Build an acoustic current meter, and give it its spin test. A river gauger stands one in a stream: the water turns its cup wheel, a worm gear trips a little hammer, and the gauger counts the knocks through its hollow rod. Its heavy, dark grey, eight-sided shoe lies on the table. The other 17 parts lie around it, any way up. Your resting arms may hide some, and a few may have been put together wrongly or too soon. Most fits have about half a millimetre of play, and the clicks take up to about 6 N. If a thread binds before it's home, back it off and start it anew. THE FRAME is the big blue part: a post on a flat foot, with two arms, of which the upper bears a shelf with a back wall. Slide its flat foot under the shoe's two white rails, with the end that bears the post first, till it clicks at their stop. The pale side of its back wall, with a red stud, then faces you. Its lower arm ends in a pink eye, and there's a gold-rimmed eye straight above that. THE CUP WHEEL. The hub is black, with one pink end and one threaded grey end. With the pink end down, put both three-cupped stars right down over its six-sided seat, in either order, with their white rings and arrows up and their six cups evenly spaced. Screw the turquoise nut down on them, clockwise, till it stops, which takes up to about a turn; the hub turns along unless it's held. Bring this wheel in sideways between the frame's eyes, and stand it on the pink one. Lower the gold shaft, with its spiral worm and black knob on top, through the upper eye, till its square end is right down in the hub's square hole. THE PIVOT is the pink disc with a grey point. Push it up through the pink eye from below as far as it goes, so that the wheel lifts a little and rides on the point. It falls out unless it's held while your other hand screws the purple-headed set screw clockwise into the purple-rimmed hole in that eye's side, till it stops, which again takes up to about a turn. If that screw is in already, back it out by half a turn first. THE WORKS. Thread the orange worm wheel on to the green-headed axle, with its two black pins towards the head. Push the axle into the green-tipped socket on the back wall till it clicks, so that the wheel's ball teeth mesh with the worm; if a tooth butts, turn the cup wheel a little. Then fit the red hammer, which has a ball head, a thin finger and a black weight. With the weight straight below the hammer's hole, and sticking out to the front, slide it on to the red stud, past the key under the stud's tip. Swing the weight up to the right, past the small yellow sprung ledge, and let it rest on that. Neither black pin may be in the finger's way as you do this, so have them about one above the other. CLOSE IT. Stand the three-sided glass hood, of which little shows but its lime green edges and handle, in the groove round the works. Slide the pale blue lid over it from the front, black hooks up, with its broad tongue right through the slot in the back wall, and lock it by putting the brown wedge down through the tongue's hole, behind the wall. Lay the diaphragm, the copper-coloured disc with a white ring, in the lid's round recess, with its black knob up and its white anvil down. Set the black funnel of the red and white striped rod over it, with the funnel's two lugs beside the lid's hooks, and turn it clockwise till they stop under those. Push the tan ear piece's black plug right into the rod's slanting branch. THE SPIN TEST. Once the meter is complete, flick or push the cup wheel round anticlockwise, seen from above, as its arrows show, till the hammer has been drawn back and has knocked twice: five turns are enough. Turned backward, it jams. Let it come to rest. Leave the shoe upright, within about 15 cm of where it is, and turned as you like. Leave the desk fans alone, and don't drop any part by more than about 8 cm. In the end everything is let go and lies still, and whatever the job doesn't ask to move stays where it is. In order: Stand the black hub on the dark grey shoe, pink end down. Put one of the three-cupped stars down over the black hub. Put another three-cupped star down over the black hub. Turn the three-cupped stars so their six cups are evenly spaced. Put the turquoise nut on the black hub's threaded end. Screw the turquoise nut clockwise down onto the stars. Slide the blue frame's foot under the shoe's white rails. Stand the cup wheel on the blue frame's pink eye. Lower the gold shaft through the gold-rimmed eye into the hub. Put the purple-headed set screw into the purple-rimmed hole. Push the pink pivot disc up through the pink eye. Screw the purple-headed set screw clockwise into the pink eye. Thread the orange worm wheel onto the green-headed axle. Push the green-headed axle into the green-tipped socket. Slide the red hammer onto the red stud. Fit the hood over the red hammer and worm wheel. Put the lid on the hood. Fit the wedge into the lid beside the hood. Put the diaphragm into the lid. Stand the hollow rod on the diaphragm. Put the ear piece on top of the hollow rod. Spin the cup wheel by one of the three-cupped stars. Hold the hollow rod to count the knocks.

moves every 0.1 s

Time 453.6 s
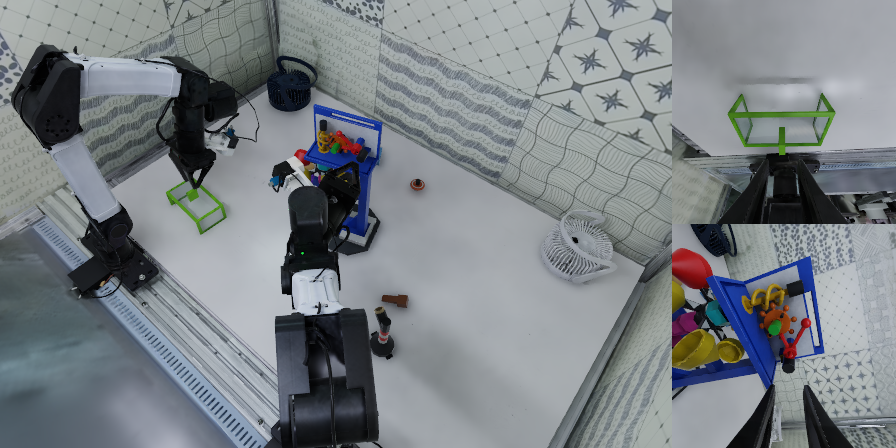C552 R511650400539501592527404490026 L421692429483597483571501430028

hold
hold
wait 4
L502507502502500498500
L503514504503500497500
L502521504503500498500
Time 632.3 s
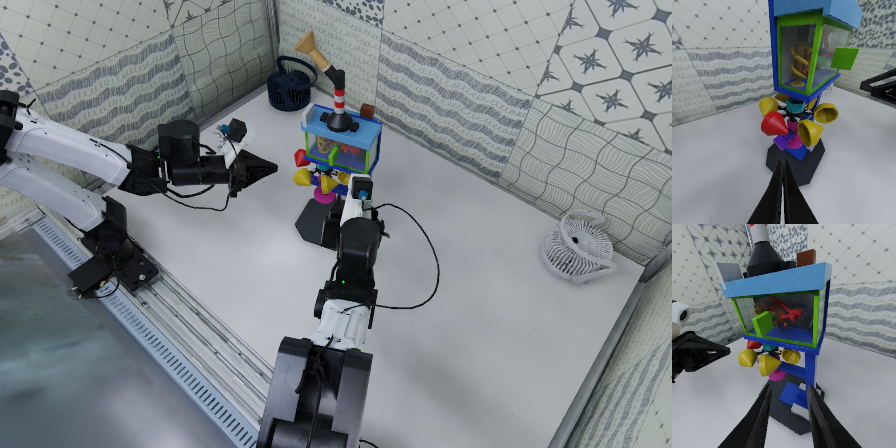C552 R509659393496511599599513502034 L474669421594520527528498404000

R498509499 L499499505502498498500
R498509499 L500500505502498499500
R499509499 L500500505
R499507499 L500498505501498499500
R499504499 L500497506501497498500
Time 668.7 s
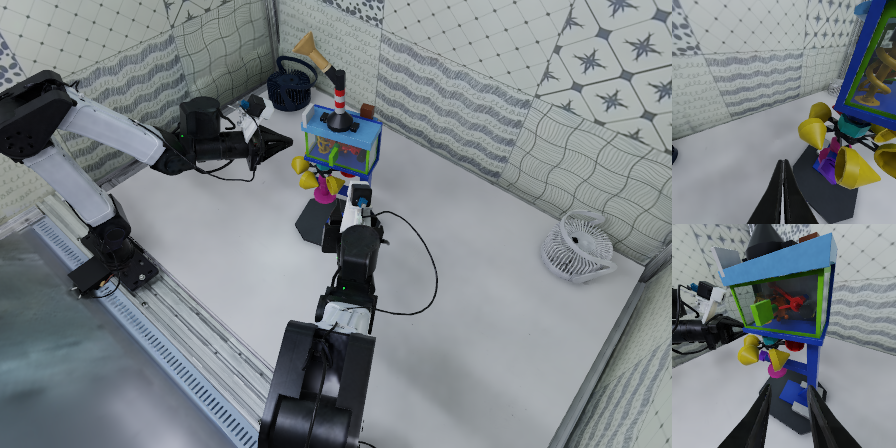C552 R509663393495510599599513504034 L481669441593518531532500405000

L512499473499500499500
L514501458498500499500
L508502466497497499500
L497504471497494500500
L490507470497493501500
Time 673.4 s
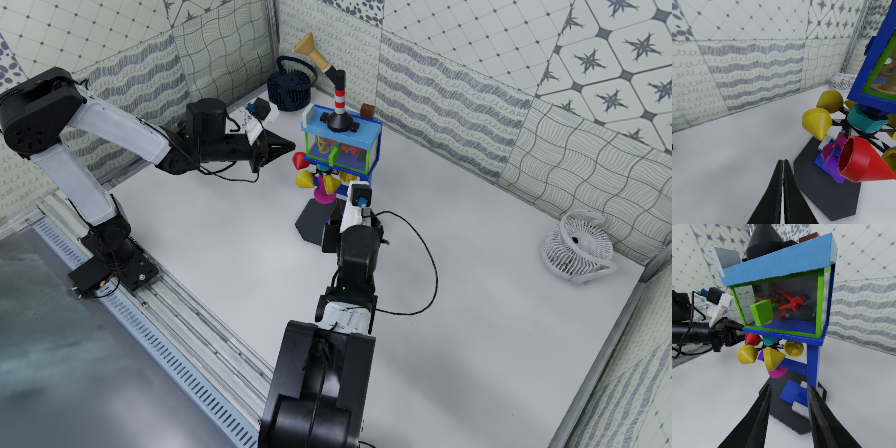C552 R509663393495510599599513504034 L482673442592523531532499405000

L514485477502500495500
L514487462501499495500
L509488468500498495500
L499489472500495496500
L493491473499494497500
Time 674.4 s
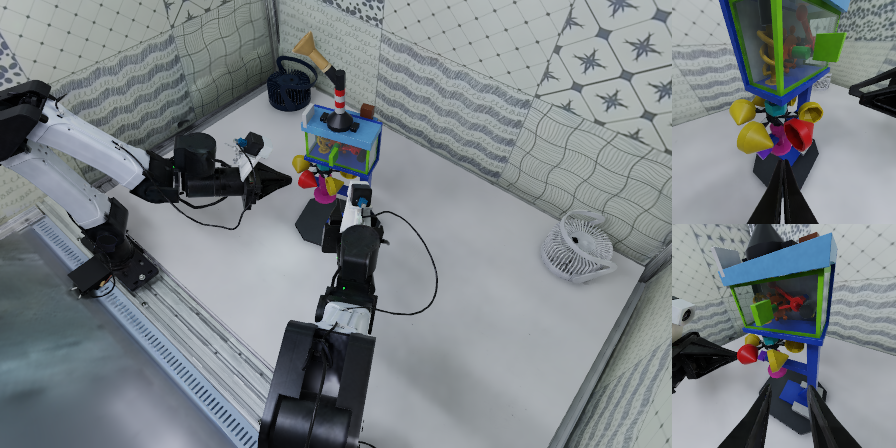C552 R509663393495510599599513504034 L481672413594521526527500404000

L481498475
L486498500499497499500
L490500520499496500500
L491502527
L493499520
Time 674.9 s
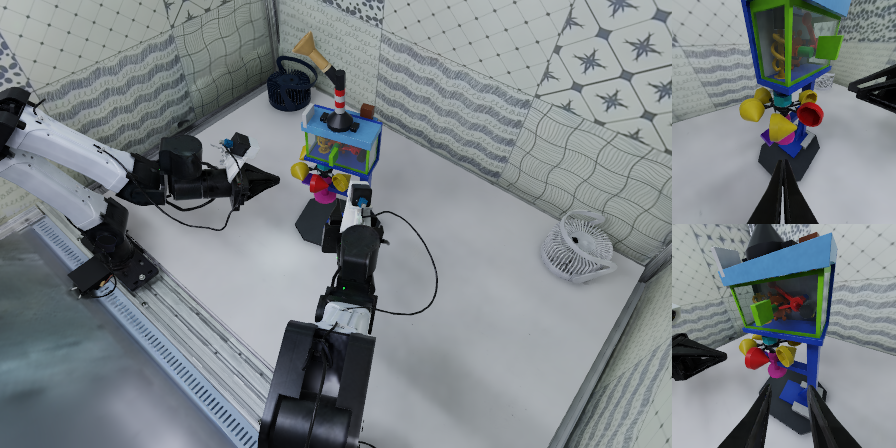C552 R509663393495510599599513504034 L475671415593521530531500405000

L496497511500503499500
L497497506501504499500
L498498504501504499500
L498497504501504499500
L499496504500503499500
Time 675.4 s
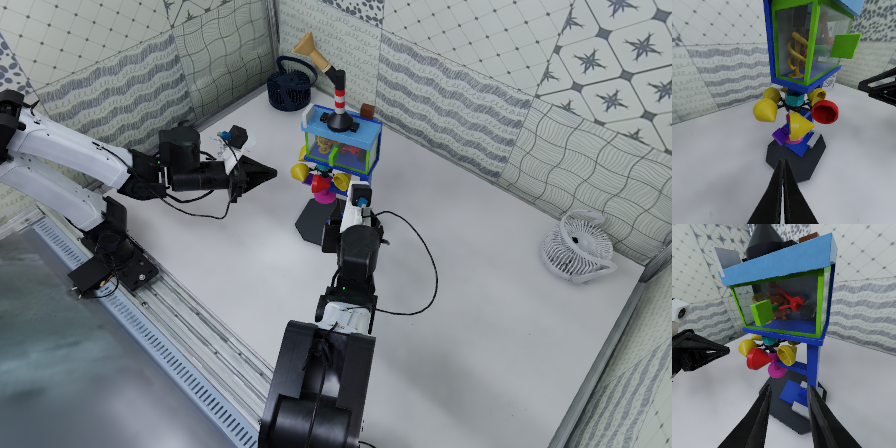C552 R509663393495510599599513504034 L474672420593521529529500404000

L499496502
L501493500501501498500
L502491501501499497500
L502491501501499497500
L502491502501499497500
L501491502501499497500
L502491502501499497500
L502491501501499497500
L502491501501499497500
L502491501501499497500
L501491502501499497500
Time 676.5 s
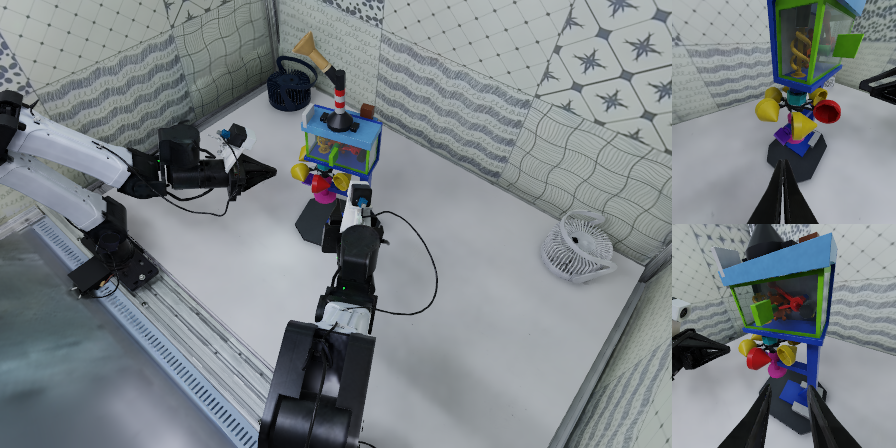C552 R509663393495510599599513504034 L473672421594521528529500404000

L501492502501499497500
L501493501
L501494501
L501496501
L501497500
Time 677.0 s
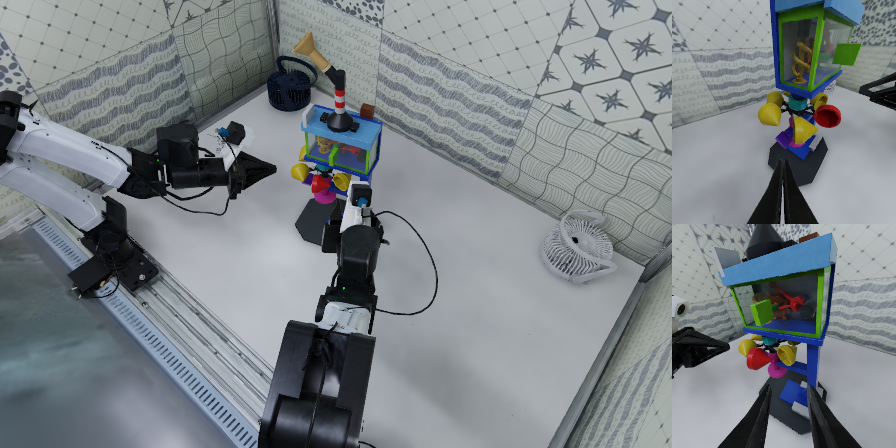C552 R509663393495510599599513504034 L474670421594519529529500404000

L501498500
hold
hold
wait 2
L503498514
L506496528501500499500
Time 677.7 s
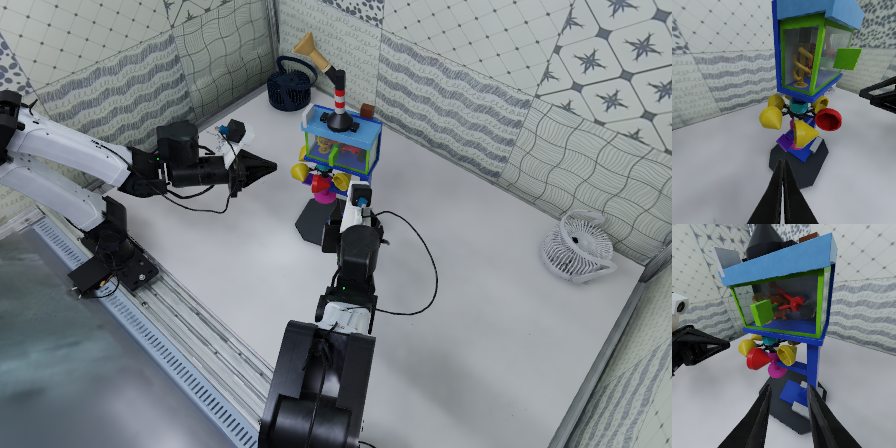C552 R509663393495510599599513504034 L474668424594518530531500405000

L509495540501500498500
L509499529
L517501499500504499500
L524501475499504499500
L531502463498503500500
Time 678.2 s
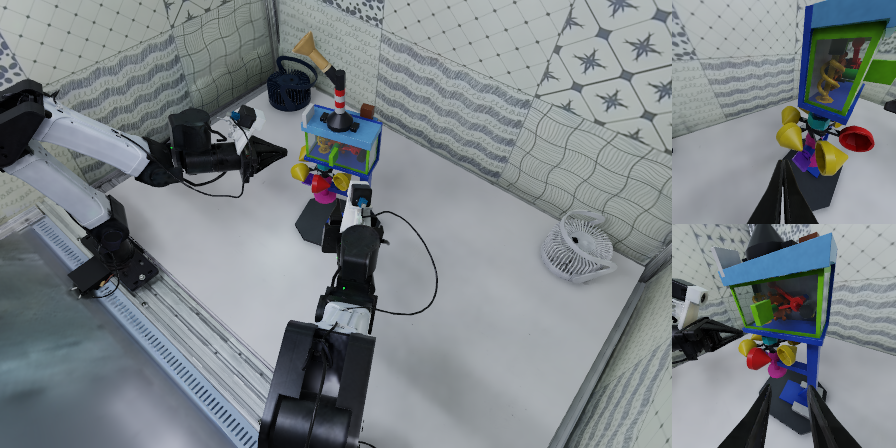C552 R509663393495510599599513504034 L480667428594516529530500404000

L523504475
L516505479498495501500
L511507476498494501500
L513508465497496501500
L510508474498496501500
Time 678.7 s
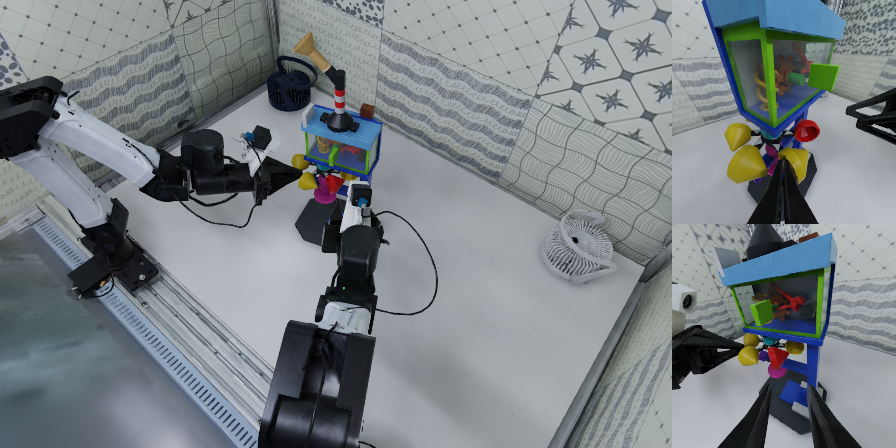C552 R509663393495510599599513504034 L488667413595516527527498404000

L502509476498496502500
L496511474499496503500
L493513465499498505500
L492514472499498505500
L481514499500497505500
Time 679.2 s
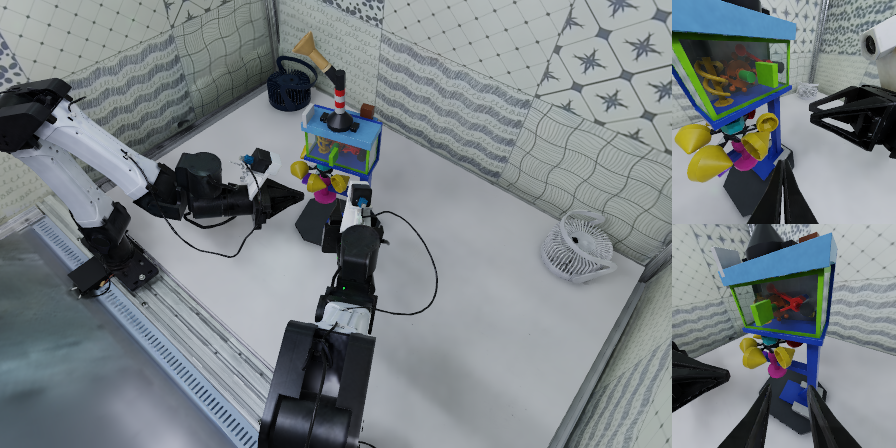C552 R509663393495510599599513504034 L489667399595516525526498403000

L470515522501497505500
L462516533501499506500
L469518524501502507500
L480520517501505507500
L487524514501506508500
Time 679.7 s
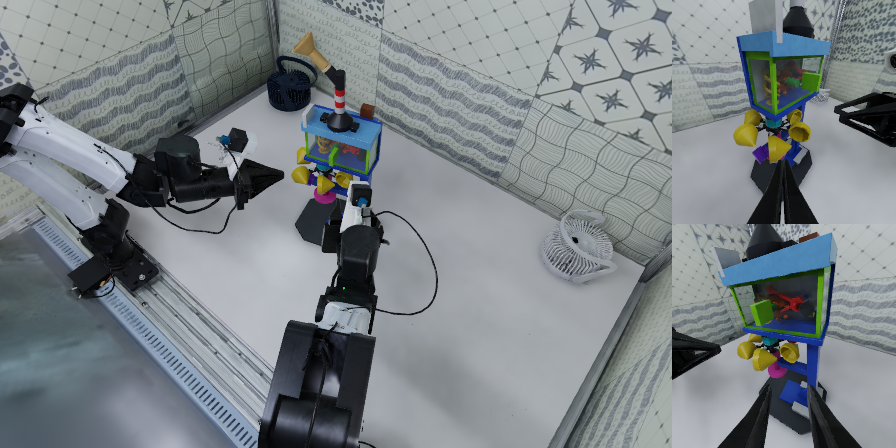C552 R509663393495510599599513504034 L479664412594512531532497405000

L489525514501506509500
L490521512500505508500
L491518507500505506500
L492519505500504506500
L493521504499503507500
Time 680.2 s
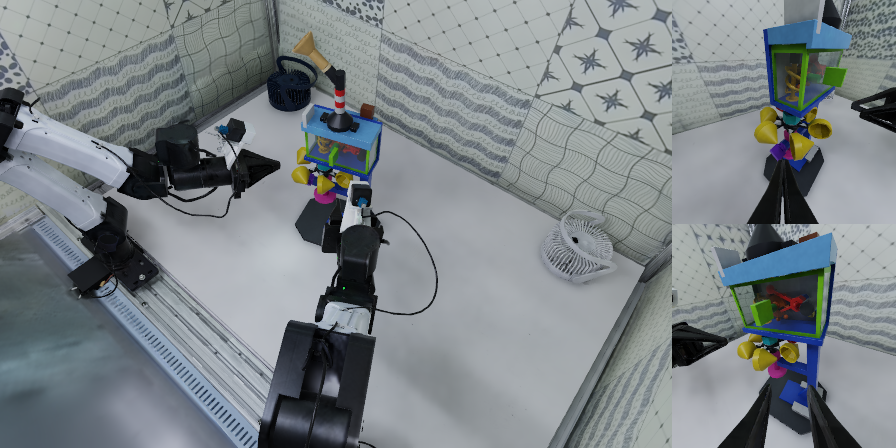C552 R509663393495510599599513504034 L476665419594513531532499405000

L493519503499503506500
L493519503499503506500
L493518503499502506500
L493518503499502506500
L494519501499502506500
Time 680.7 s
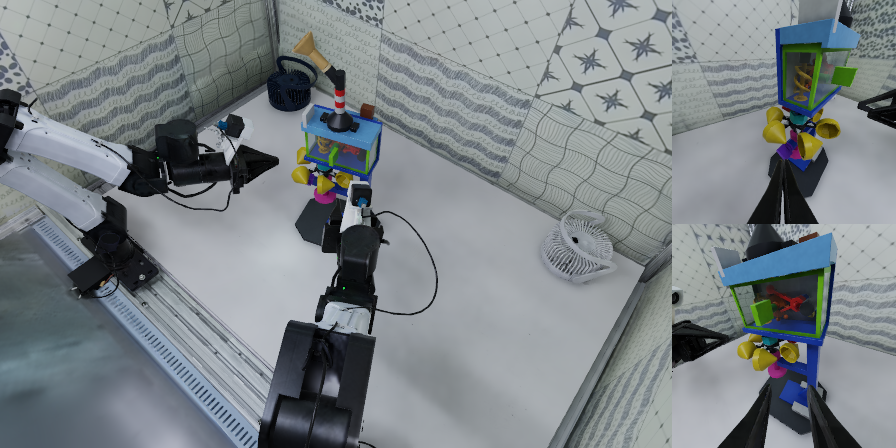C552 R509663393495510599599513504034 L475665422594514531532499405000

L494519499499502506500
L495519497499502506500
L495519496499502506500
L495519497499502506500
L495519497499502506500
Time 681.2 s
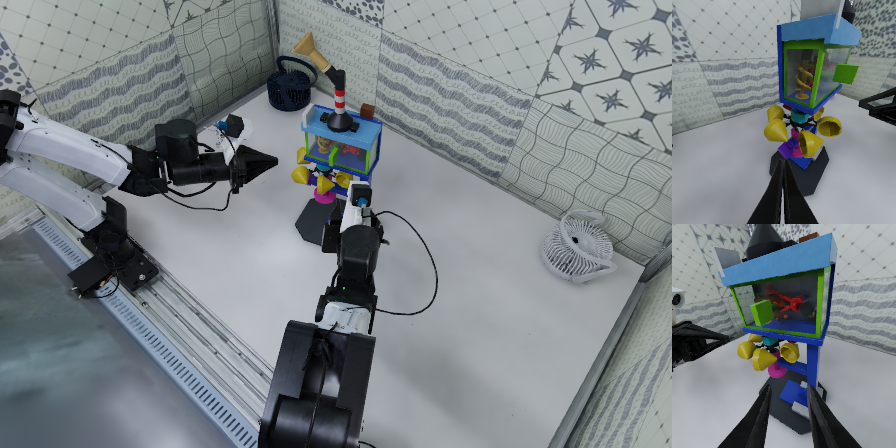C552 R509663393495510599599513504034 L474666422594515531531499405000

L496516497499502505500
L498510498499501503500
L499504499
hold
hold
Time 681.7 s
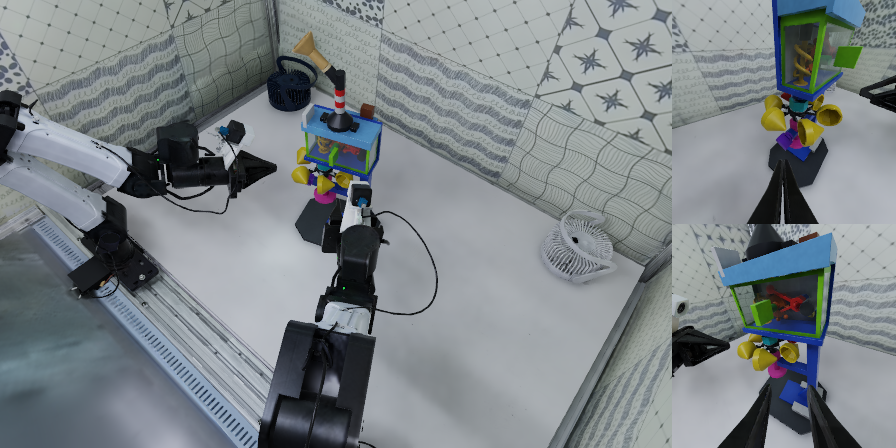C552 R509663393495510599599513504034 L474670421594519529530499405000

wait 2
L503496515501500499500
L506493529502499498500
L508491531502500497500
L522485506502501495500
L532480483502503493500
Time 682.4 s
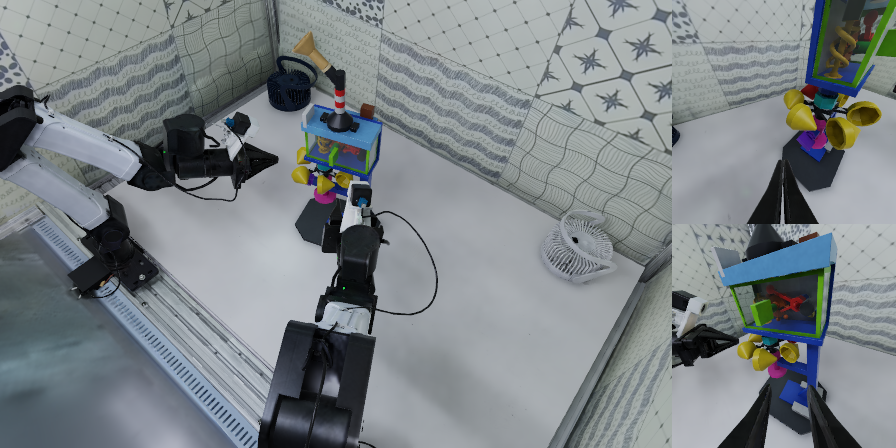C552 R509663393495510599599513504034 L475672429592522531532499405000

L539481470501501493500
L531483480500498494500
L526484482499494494500
L523485479499493494500
L525487470499494495500
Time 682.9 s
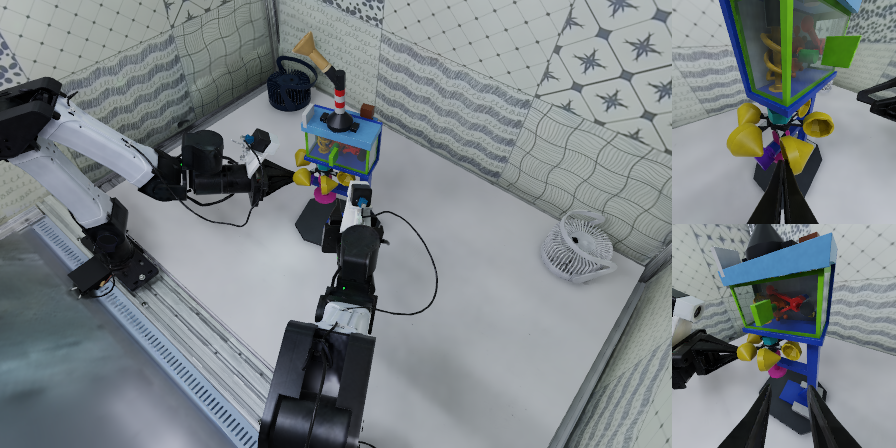C552 R509663393495510599599513504034 L486671415594521527527500404000

L520488477499495495500
L513489478499494496500
L508490475499494496500
L508493464499496497500
L507494472499496498500
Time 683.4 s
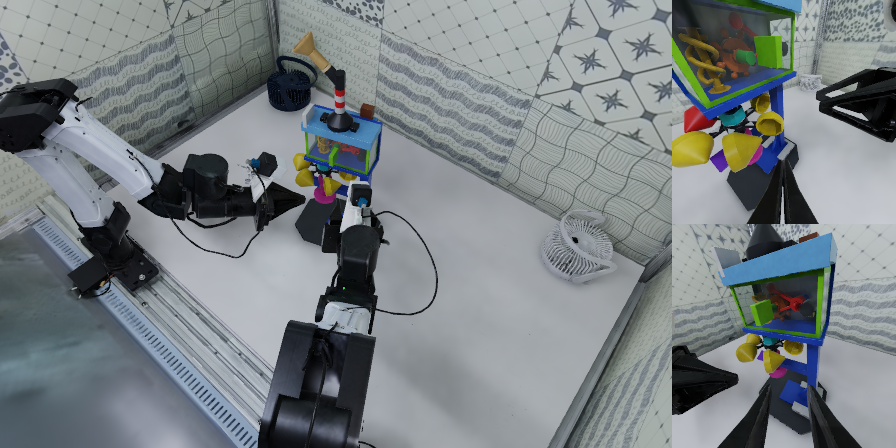C552 R509663393495510599599513504034 L489672400594521525526501403000

L493494497499496498500
L480493518499496498500
L468495526499498498500
L472498520
L480500520
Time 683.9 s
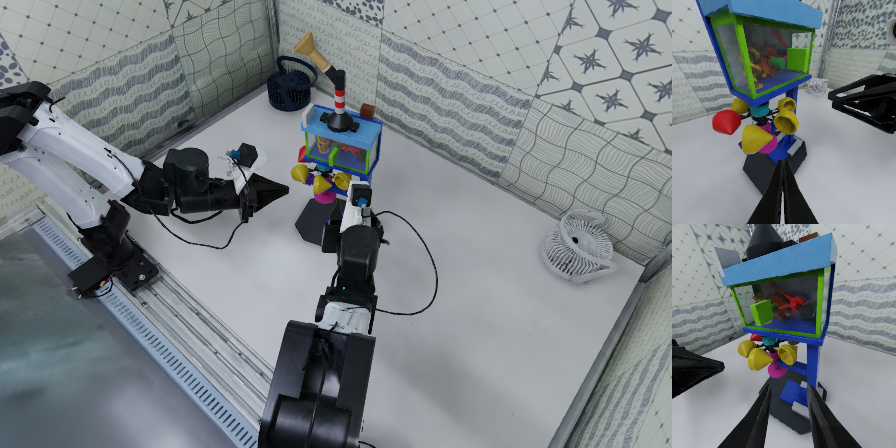C552 R509663393495510599599513504034 L480669406594518530530499405000

L487503521501504502500
L489503524501503502500
L491502518501503501500
L494502511500504501500
L495502508500504501500
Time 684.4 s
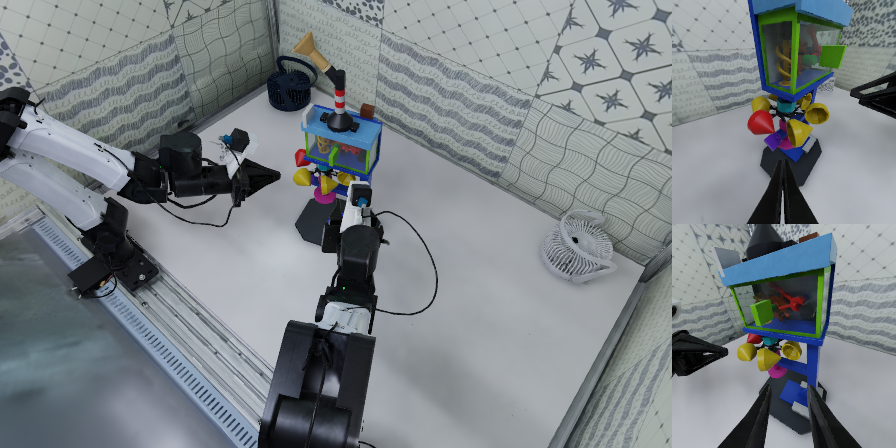C552 R509663393495510599599513504034 L476670417593519530531500405000

L496500507
L497500505500502500500
L498500504
L498500505
L498500506
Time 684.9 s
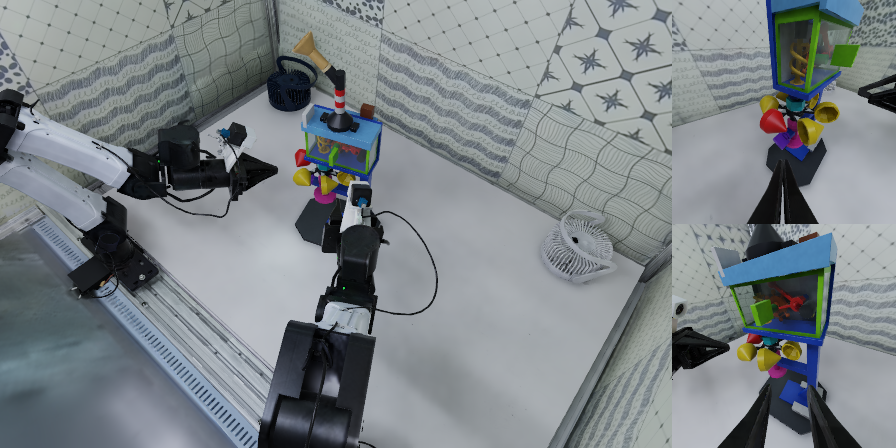C552 R509663393495510599599513504034 L474670420593519530531499405000

L498499506
L499499503
hold
L500499498
L500499498
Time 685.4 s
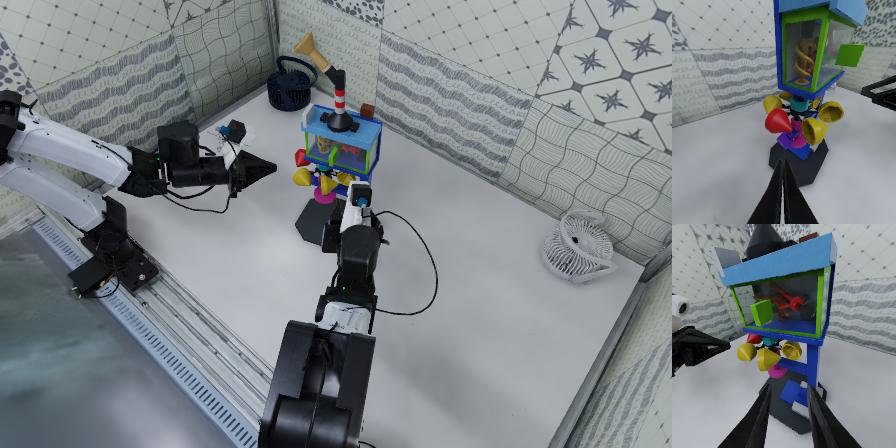C552 R509663393495510599599513504034 L474670422594519529530499405000

hold
hold
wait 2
L502496510501499498500
L504492521502498497500
L516491511501498496500
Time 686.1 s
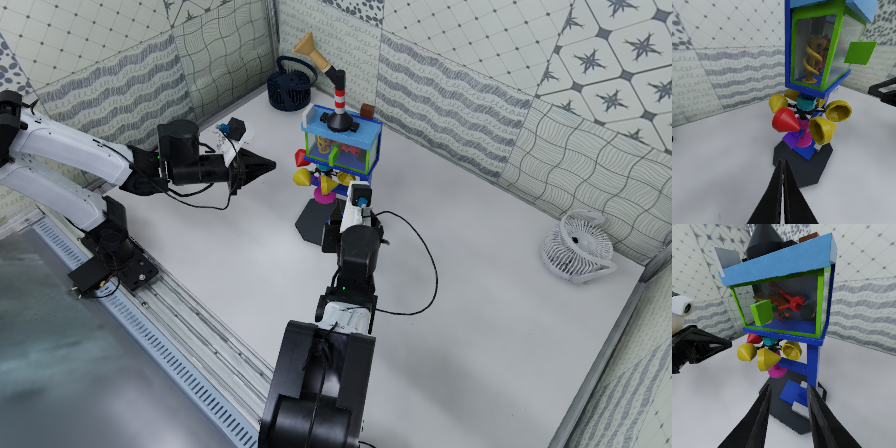C552 R509663393495510599599513504034 L473671425593520531532499405000

L531488493500499495500
L542482478500500494500
L535480483500497493500
L529481485500494493500
L526485482499493494500
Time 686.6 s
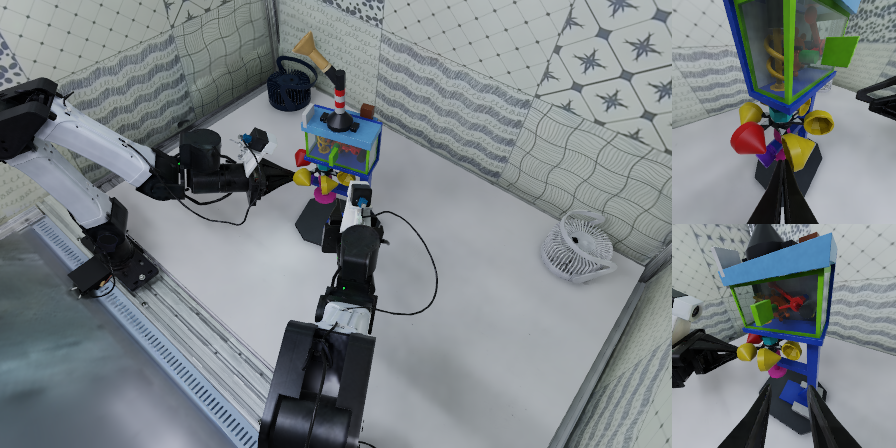C552 R509663393495510599599513504034 L485671416594521527528500404000

L529488475498494494500
L524488481498494495500
L518489480498494495500
L513489475499494495500
L513491465499496496500
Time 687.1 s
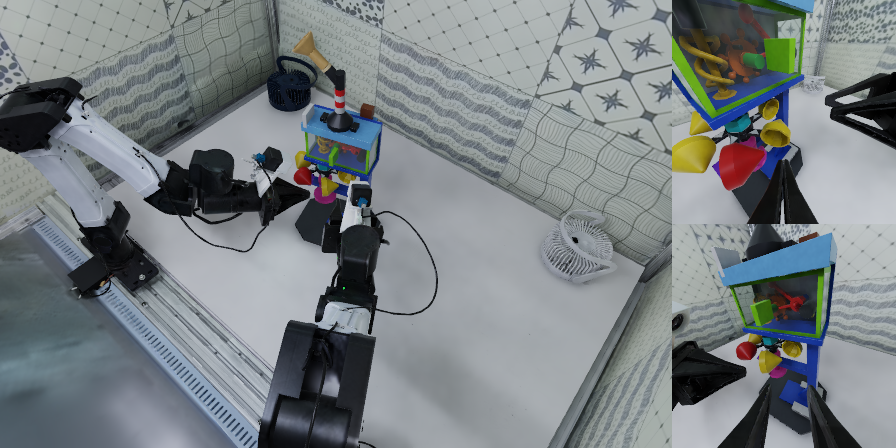C552 R509663393495510599599513504034 L492671402594521526527500404000

L512492473499496497500
L495493496499496497500
L479494515499496498500
L465498522499498499500
L470497518
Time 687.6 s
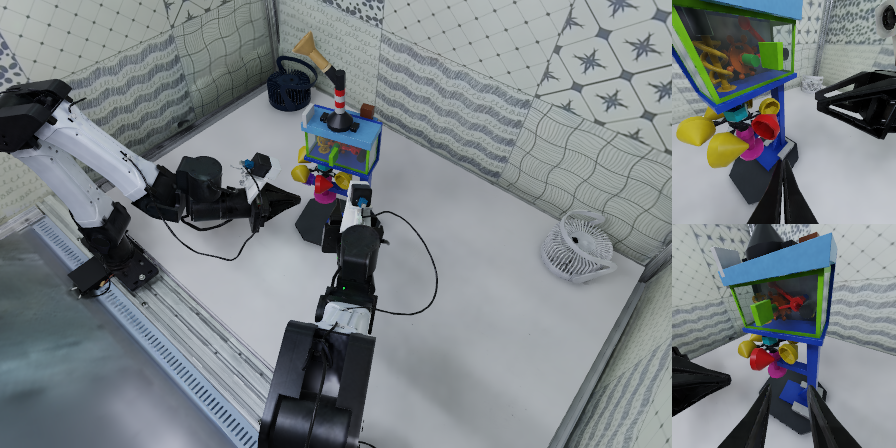C552 R509663393495510599599513504034 L485670402594519528529500404000

L477499521
L483503525501502501500
L483505530501502502500
L489502518501503501500
L493501510500504501500
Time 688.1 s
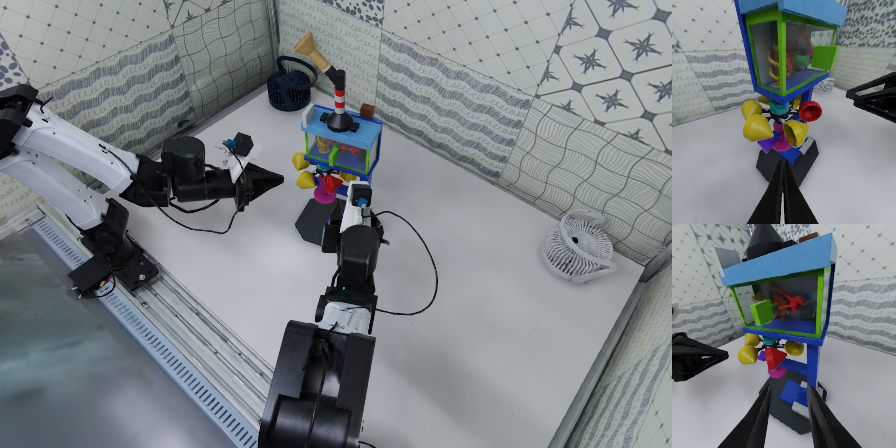C552 R509663393495510599599513504034 L478670413593518531531500405000

L494501509500504501500
L493502512
L493501512500501500500
L496501507
L497501506
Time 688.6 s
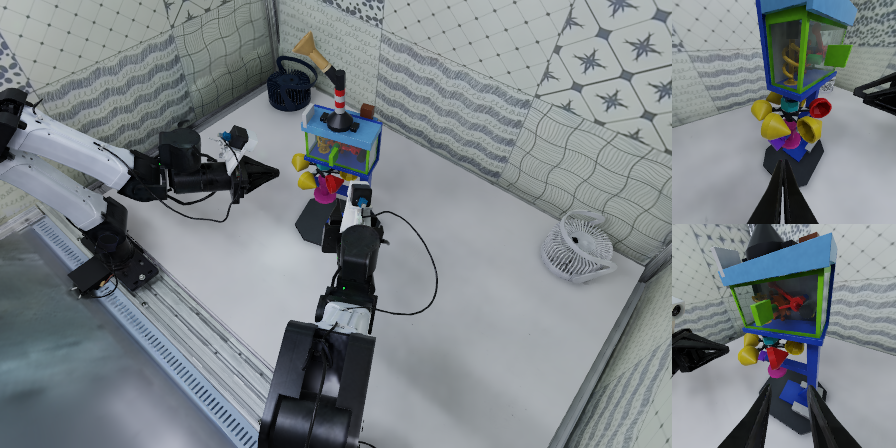C552 R509663393495510599599513504034 L475670418594519529530500405000

L497499506
L497499506
L497499506500500500500
L497500506
L498501503
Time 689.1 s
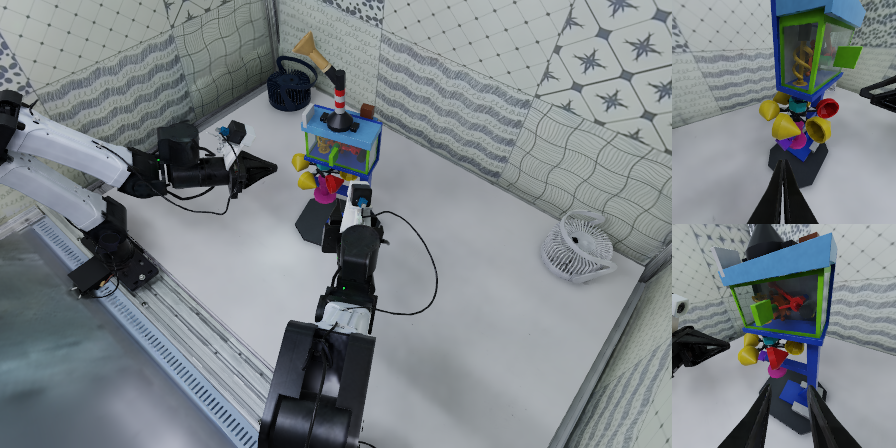C552 R509663393495510599599513504034 L474669421594519530530500405000

hold
hold
hold
hold
R500495498498499501540 L497496499500500501540
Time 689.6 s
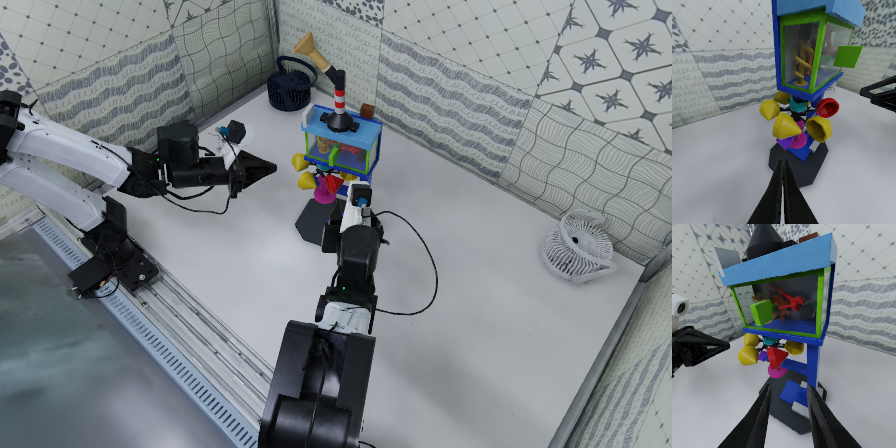C552 R509663393495510599599513504044 L474670421594519529530500405008

R501489497496499501540 L494492498499500501540
R501469493497499501526 L486479494499500501540
R500449492499499500507 L481469492499500501540
R499440490 L477462491499500501533
R499444488496499501500 L476462491499500502513
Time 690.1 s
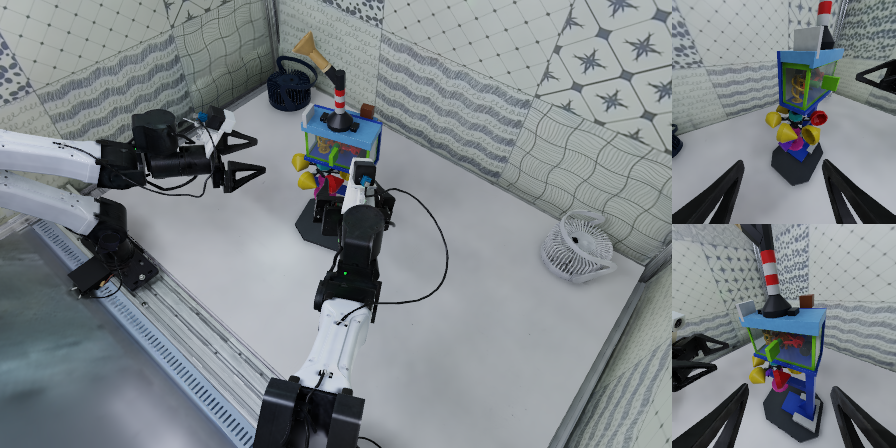C552 R509644390495506600599512504079 L466657419594515530530500405080

R499461489493499502500 L483478492498500504500
R499477490492499502500 L489492495498500506500
R498489492491499502500 L495500497498500505500
R498492494492499502500 L497499499499500504500
R499490495495499501500 L498492499
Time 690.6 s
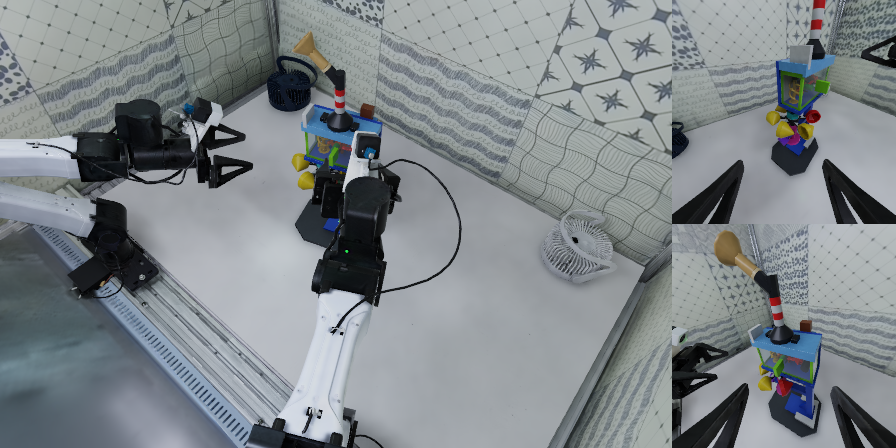C552 R509632388495511599599514503079 L462655417594519528529499404080

R499487495 L500488500
R499486495500499500500 L501486501
R499485496 L501487501
R498484496 L501487501
R498482497503499499500 L501488501
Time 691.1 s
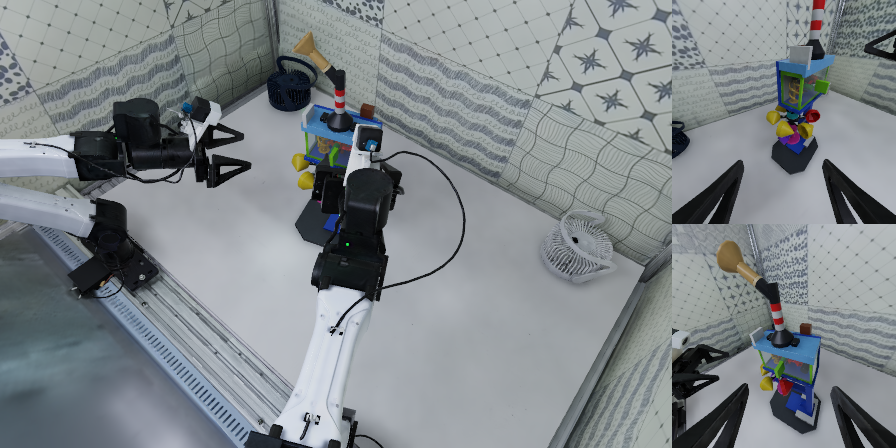C552 R510629388495513599599514503079 L461654417594520528529500404080

R499482497503499499500 L501488501
R498484497 L501489501
R498486497 L501493500
R498489497 L501498500
R498490497
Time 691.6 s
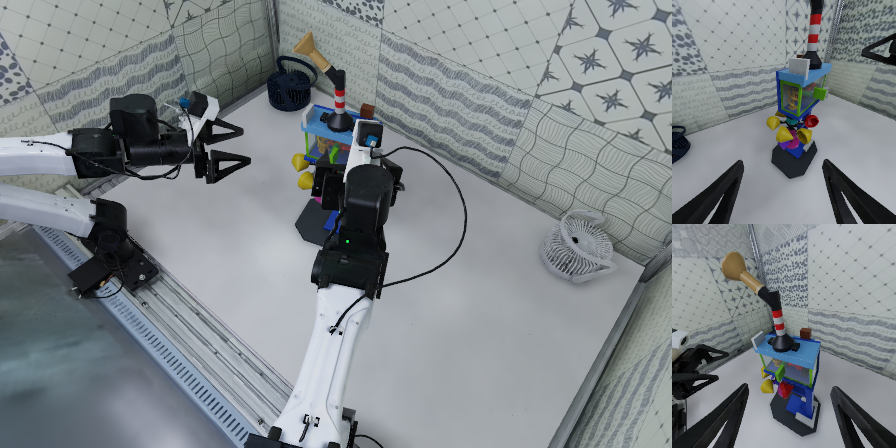C552 R510627388495512599599514503079 L462651417594517528529500404080

R498490497
R499491497
R499494498
hold
hold
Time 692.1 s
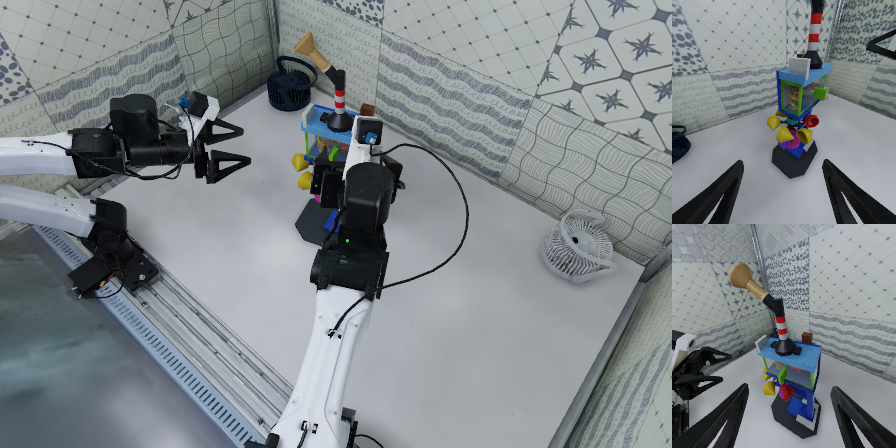C552 R509625387494510599599514504079 L462651417594517529529500404080

hold
hold
hold
R495504503496504502460
R489507505492508504460
R476505507489511505478
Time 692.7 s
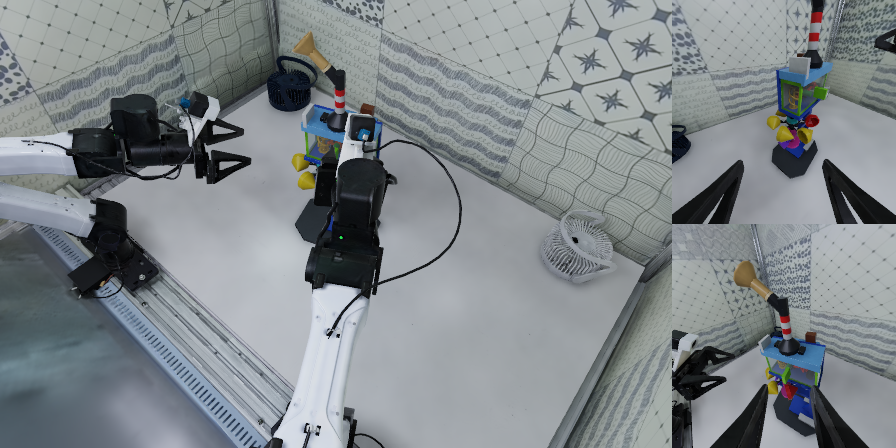C552 R505624387494513599599514504040 L462651417594518529529500404080

R471505509486514505500
R476507508485516505500
R486508512483520503500
R492509516481522501500
R508508524480523498500
